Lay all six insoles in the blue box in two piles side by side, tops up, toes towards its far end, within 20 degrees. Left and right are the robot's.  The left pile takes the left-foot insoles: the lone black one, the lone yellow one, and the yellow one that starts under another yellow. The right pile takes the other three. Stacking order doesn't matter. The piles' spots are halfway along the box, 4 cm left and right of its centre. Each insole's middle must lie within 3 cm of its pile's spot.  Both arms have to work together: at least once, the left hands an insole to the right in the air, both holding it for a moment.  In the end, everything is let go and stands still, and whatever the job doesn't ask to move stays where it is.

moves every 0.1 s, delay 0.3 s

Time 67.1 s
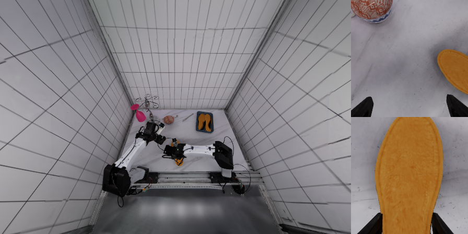C550 R501712326496592539597494524062 L467690353534582546581499441093

R495483504502500505490
R498493502
hold
R500502501
R500502500
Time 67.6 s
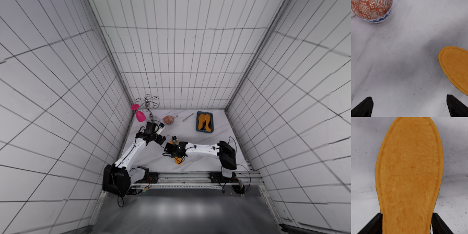C550 R500705327490591540597499525062 L467690353534582546581499441093

R500502500
R500502500
R500502500
R500502500
R500502500
R500502500
R500502500
R506500509
R513499517500502500490
R526496532500504500490
R536494542500506501490
R545492551500506502490
R547490556500506503490
R547492558500505504490
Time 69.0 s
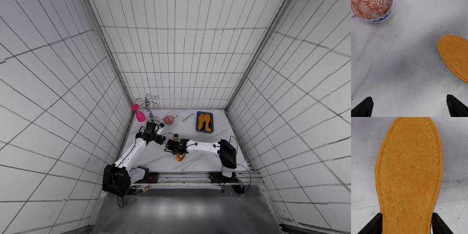C550 R504706335494591540598498520062 L467690353534582546581499441093

R546495558500504503490
R546498557500503503490
R544497558501503503490
R542497560501503504490
R540497563502502504490
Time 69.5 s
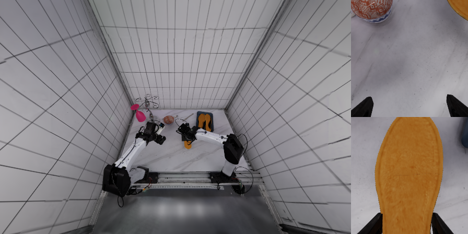C550 R527703360499591541600499504062 L467690353534582546581499441093

R539500564501502503490
R540502564501502503490
R539502563501503503490
R540502562500503503490
R538505556500503502490
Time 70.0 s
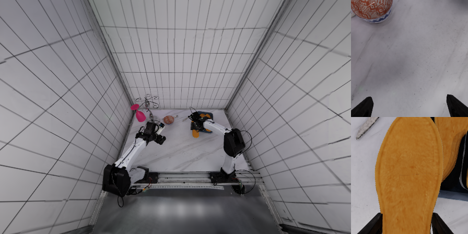C550 R549702385502591542600502491062 L467690353534582546581499441093

R535509550499502502490
R523524531497500502490
R512536519497499502490
R502543506497498502490
R495542504499497502490
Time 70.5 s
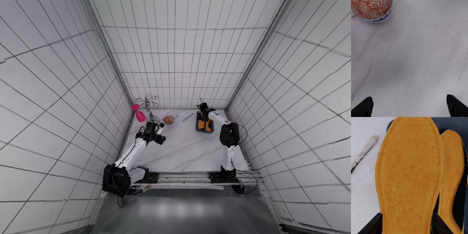C550 R567702411505589545598504480062 L467690353534582546581499441093

R493537503500497502490
R493531504501497502490
R493521505502497502514
R494515504501497502511
R494513502500498502510
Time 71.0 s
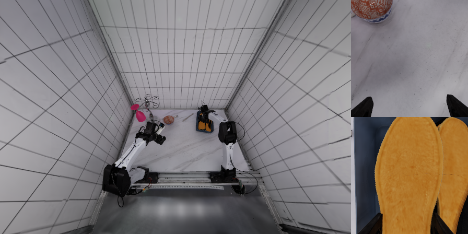C550 R572715413506591541598503479062 L467690353534582546581499441093

R494513500
R495513499
R495512499
R495511499
R496508499
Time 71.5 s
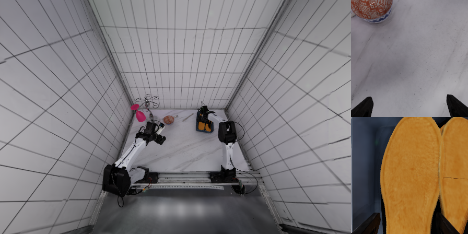C550 R571716414505590543598504479072 L467690353534582546581499441093

R497503499
R498500499
hold
R499498500
R499498500
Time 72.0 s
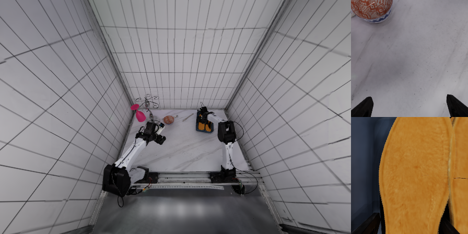C550 R570720414503591542598505480072 L467690353534582546581499441093

R499498500
R499498500
R499498500
R499498500
R500498500
hold
R501498500
hold
R501489500
R501479499
R502465498
R502450499
R502445499
R503445497
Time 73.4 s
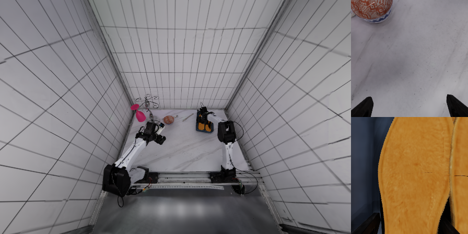C550 R570719413503591540598505480072 L467690353534582546581499441093

R511450489503501498512
R519456482502502496512
R523462479502503495516
R526469480502504494510
R521480486501504495506
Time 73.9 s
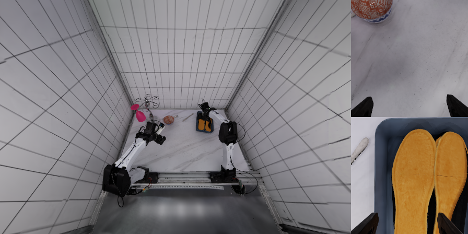C550 R570705413503591542598505481080 L467690353534582546581499441093

R517488492501504496500
R514493496500503497500
R512493496500503497500
R512492497501503498500
R511492497501503498500
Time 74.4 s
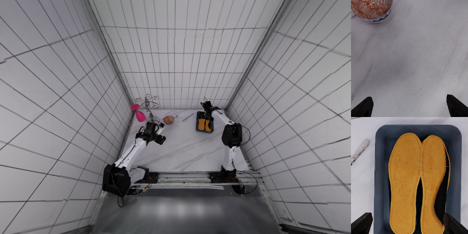C550 R573697408507590544598502480092 L467690353534582546581499441093

R509492498
R506492499
R503495499
R501498500
hold
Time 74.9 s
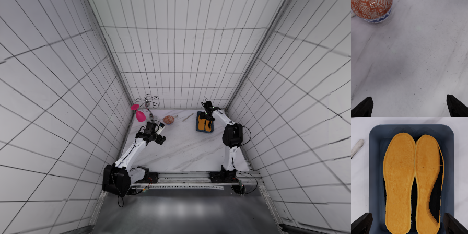C550 R576696408509590543598500478092 L467690353534582546581499441093

hold
hold
hold
hold
hold
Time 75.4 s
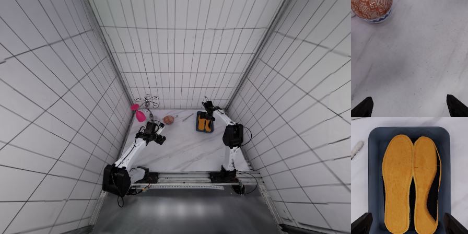C550 R576695407510589544598500478092 L467690353534582546581499441093

hold
hold
hold
hold
hold
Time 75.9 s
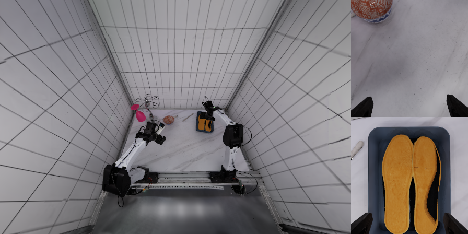C550 R576695407510589544598500478092 L467690353534582546581499441093

hold
hold
hold
hold
hold
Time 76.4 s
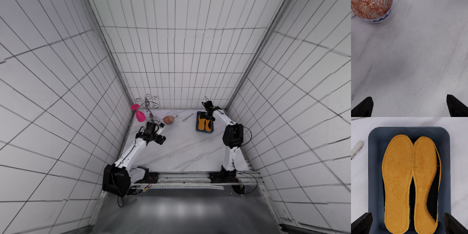C550 R576695407510589544598500478092 L467690353534582546581499441093

done
